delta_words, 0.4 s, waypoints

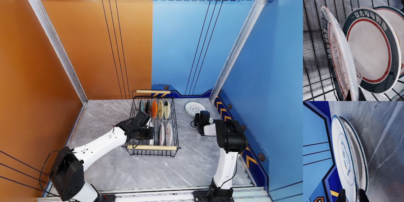R 374 803 636, 14 48 87, -8 88 -47, 15. L 9 681 393, 47 81 34, 88 -42 -20, 6. Camera 852, 1 71 70, 100 -1 0

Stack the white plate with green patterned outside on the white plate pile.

R left 36 up 83 near 62 tipnear 1 ccw 10 open 1 L left 21 up 116 away 12 tipaway 9 cw 7 tipleft 1 close 6
